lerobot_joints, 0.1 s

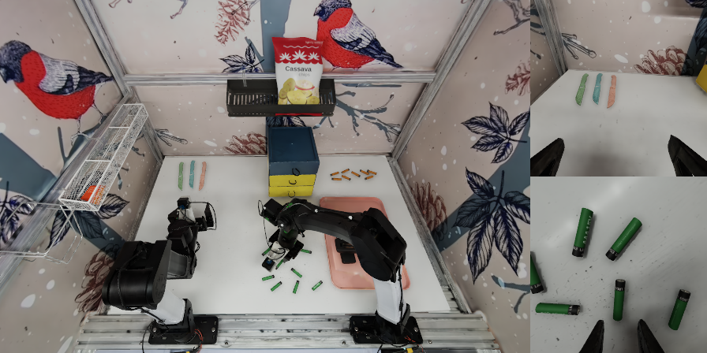R joints 50 116 84 -59 -12 -94, 215 0 40, -19 13 -97, 61 79 -1, 32. L joints 2 89 13 67 -2 -2, 371 318 120, 98 6 -18, 7 -100 2, 95. Camera -116 53 880, 64 1 -77, 0 -100 -1
{"right_j1.pos": 49.8, "right_j2.pos": 116.0, "right_j3.pos": 83.8, "right_j4.pos": -58.8, "right_j5.pos": -12.2, "right_j6.pos": -93.8, "right_grip.pos": 34, "left_j1.pos": 1.8, "left_j2.pos": 89.0, "left_j3.pos": 12.7, "left_j4.pos": 66.9, "left_j5.pos": -1.7, "left_j6.pos": -2.1, "left_grip.pos": 99}

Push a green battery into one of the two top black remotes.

{"right_j1.pos": 49.7, "right_j2.pos": 115.8, "right_j3.pos": 80.0, "right_j4.pos": -54.2, "right_j5.pos": -12.6, "right_j6.pos": -90.4, "right_grip.pos": 33, "left_j1.pos": 1.8, "left_j2.pos": 89.0, "left_j3.pos": 12.7, "left_j4.pos": 66.9, "left_j5.pos": -1.7, "left_j6.pos": -2.1, "left_grip.pos": 99}
